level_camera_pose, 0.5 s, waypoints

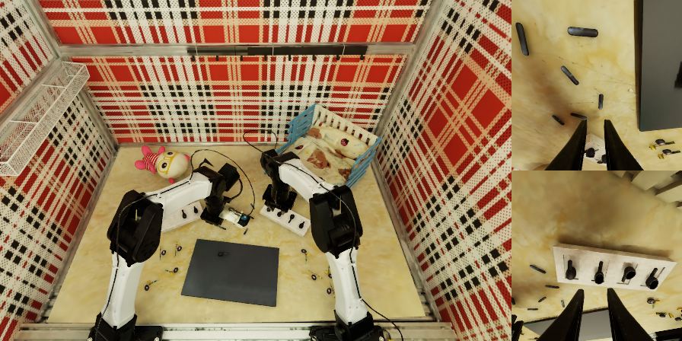R 76 829 506, 0 100 -1, 91 0 -41, 30. L -134 847 476, -2 100 3, -38 2 -93, 22. Camera 885, 0 77 64, 100 0 0
R519707377500600499591500459030 L466712369498600503462502407022

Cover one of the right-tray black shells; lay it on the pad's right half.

R519707377500600499591499459030 L467711368498600500460499409021
